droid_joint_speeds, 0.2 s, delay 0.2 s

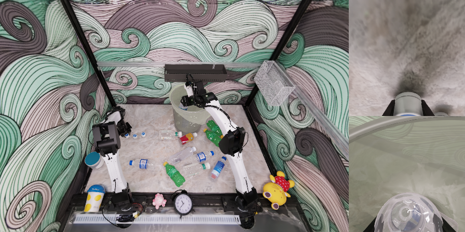R joints 25 140 148 -50 -7 6, 568 -19 227, 63 41 -66, 44 -89 -14, 59. L joints 14 129 99 -59 2 -27, 423 398 18, 3 -3 -100, 65 -76 4, 29. Camera -129 54 890, 65 0 -76, 0 -100 0

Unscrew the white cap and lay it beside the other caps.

[0.00, 0.09, 0.21, -0.13, -0.02, 0.00, 0.19, 0.00, 0.00, 0.01, -0.01, -0.01, 0.00, 0.53]
